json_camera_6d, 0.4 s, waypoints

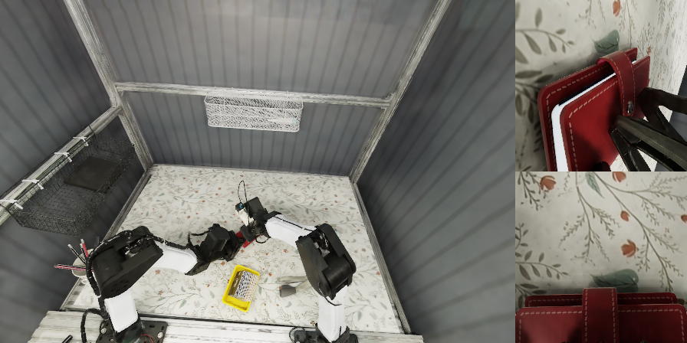R -41 254 887, -34 36 87, 75 -45 48, 36. L -62 289 858, 60 1 80, 43 -84 -32, 0. Camera 843, 3 -70 -71
{"right": {"position": [-0.041, 0.254, 0.887], "rotation": [-0.563, -0.818, 0.116, 0.755, -0.451, 0.476], "gripper": 0.036}, "left": {"position": [-0.062, 0.289, 0.858], "rotation": [-0.677, -0.535, 0.506, 0.432, -0.845, -0.315], "gripper": 0.000}}

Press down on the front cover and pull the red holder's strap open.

{"right": {"position": [-0.041, 0.254, 0.887], "rotation": [-0.562, -0.819, 0.116, 0.755, -0.450, 0.476], "gripper": 0.021}, "left": {"position": [-0.066, 0.294, 0.860], "rotation": [-0.677, -0.536, 0.505, 0.449, -0.844, -0.294], "gripper": 0.000}}
